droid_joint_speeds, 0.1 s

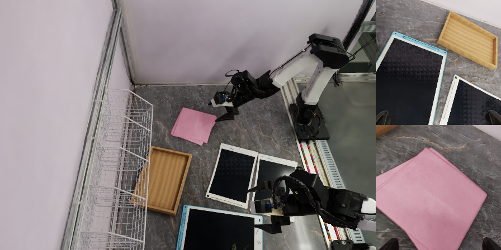R joints -3 86 34 15 -7 -27, 391 -309 80, 79 7 -60, 30 -91 30, 78. L joints -31 65 49 -22 -15 -35, 320 161 202, 77 -18 -62, 5 -94 33, 90. Camera 520 483 1023, -1 -61 -79, -100 2 0

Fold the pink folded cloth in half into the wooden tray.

[0.06, 0.17, 0.48, -0.73, -0.04, -0.59, 0.30, 0.00, 0.00, 0.00, 0.00, 0.00, 0.00, 0.00]
